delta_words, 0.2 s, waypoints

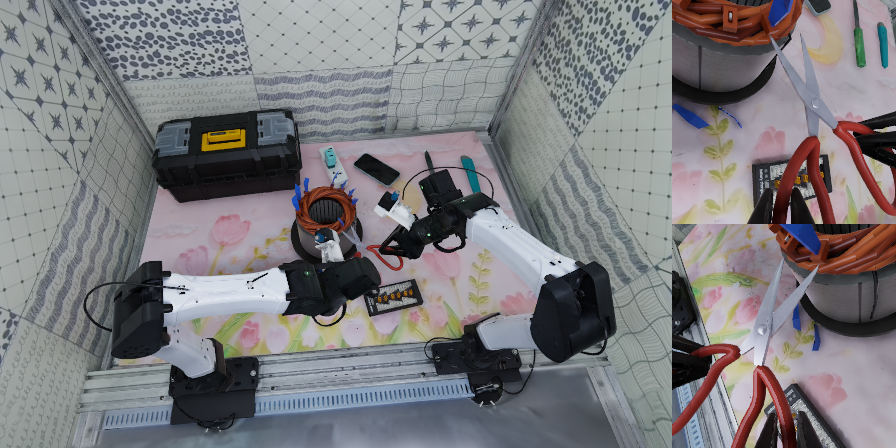R 101 760 423, -73 69 0, 40 42 81, 10. L 22 761 368, 28 70 65, 88 -46 11, 10. Camera 930, -2 84 54, 100 2 0

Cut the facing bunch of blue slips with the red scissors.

R left 24 away 15 tipnear 1 cw 6 tipleft 1 close 10 L left 12 up 4 away 22 tipnear 1 ccw 5 close 10
